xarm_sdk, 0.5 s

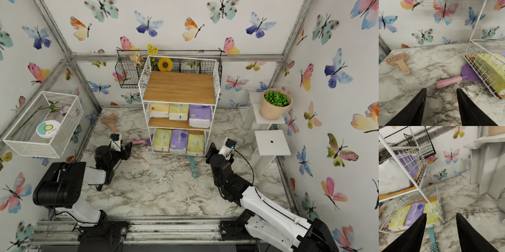R 299 -201 216, 96 -8 -26, -16 -93 -32, 53. L 404 278 90, 93 -20 -32, -21 -98 0, 52. Camera -115 -61 889, 62 -1 -78, -1 -100 1
right.set_servo_cartesian([299.4, -201.0, 216.3, -129.4, -65.5, -57.8])
right.set_gripper_position(506)
left.set_servo_cartesian([403.6, 278.4, 89.8, 179.2, -71.5, -11.2])
left.set_gripper_position(498)

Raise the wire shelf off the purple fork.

right.set_servo_cartesian([305.9, -139.0, 265.4, -116.0, -70.8, -71.8])
right.set_gripper_position(495)
left.set_servo_cartesian([429.9, 250.4, 84.1, 183.3, -69.7, -29.7])
left.set_gripper_position(493)
